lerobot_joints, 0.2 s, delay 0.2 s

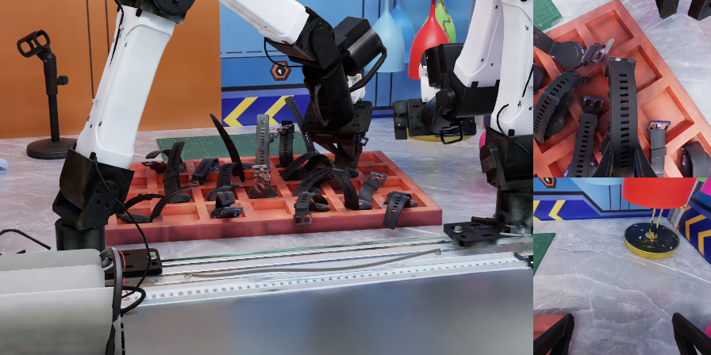R joints 4 89 19 46 11 3, 374 -317 82, 91 -15 -40, -14 -99 4, 96. L joints -67 113 79 -25 -14 -28, 229 -122 81, 43 -36 -82, -58 -81 5, 19. Camera -1071 299 471, 93 -21 -30, -22 -98 0
{"right_j1.pos": 3.6, "right_j2.pos": 89.0, "right_j3.pos": 19.2, "right_j4.pos": 45.9, "right_j5.pos": 10.9, "right_j6.pos": 2.7, "right_grip.pos": 100, "left_j1.pos": -67.3, "left_j2.pos": 112.5, "left_j3.pos": 79.3, "left_j4.pos": -24.5, "left_j5.pos": -14.2, "left_j6.pos": -28.1, "left_grip.pos": 20}

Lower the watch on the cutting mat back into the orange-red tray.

{"right_j1.pos": 3.6, "right_j2.pos": 89.0, "right_j3.pos": 19.2, "right_j4.pos": 45.9, "right_j5.pos": 10.9, "right_j6.pos": 2.7, "right_grip.pos": 100, "left_j1.pos": -67.7, "left_j2.pos": 113.0, "left_j3.pos": 77.9, "left_j4.pos": -22.4, "left_j5.pos": -14.3, "left_j6.pos": -28.0, "left_grip.pos": 15}
